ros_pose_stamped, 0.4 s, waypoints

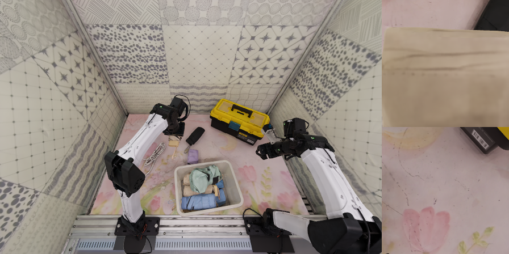R 292 -319 206, 41 9 -91, 27 -96 3, 88. L 397 135 208, 33 -4 -94, -12 -99 0, 49. Camera -44 59 800, 63 0 -77, 0 -100 1
right_pose: {position: {x: 0.2924, y: -0.3186, z: 0.2063}, orientation: {x: -0.967, y: -0.135, z: -0.216, w: 0.016}}
right_gripper: {position: 0.0878}
left_pose: {position: {x: 0.3973, y: 0.1351, z: 0.2083}, orientation: {x: 0.984, y: -0.058, z: 0.169, w: 0.012}}
left_gripper: {position: 0.0490}

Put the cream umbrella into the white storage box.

right_pose: {position: {x: 0.2879, y: -0.3150, z: 0.2035}, orientation: {x: -0.969, y: -0.130, z: -0.207, w: 0.029}}
right_gripper: {position: 0.0889}
left_pose: {position: {x: 0.3982, y: 0.1348, z: 0.2041}, orientation: {x: 0.984, y: -0.058, z: 0.165, w: 0.010}}
left_gripper: {position: 0.0065}
